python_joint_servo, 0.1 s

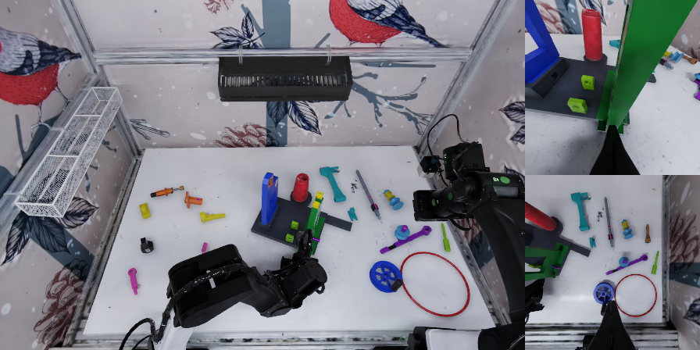R joints -5 74 81 -71 -2 -4, 289 -322 248, 42 1 -91, 0 -100 -1, 0. L joints -65 114 46 32 -41 -33, 277 -52 46, 85 -28 -44, -27 -96 9, 0. Camera -126 71 876, 65 0 -76, -1 -100 0
right.servo_j([-0.082, 1.299, 1.419, -1.244, -0.030, -0.073])
right.gripper.move(0.000)
left.servo_j([-1.139, 1.986, 0.804, 0.551, -0.720, -0.571])
left.gripper.move(0.000)

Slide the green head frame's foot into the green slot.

left.servo_j([-1.117, 2.014, 0.833, 0.558, -0.693, -0.540])
